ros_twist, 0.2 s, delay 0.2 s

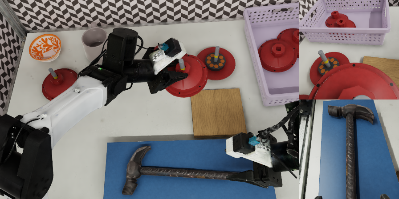R 185 -113 189, 1 80 -59, 100 -3 -2, 54. L 435 2 180, 32 -84 -44, -95 -31 -11, 38. Camera -3 -6 847, 46 11 -88, 6 -99 -10

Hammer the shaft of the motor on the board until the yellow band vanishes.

right_twist: {linear: {x: 0.001, y: 0.093, z: -0.044}, angular: {x: -0.14, y: -0.02, z: 0.00}}
right_gripper: {position: 0.054}
left_twist: {linear: {x: -0.036, y: -0.113, z: -0.002}, angular: {x: 0.01, y: 0.01, z: -0.31}}
left_gripper: {position: 0.000}
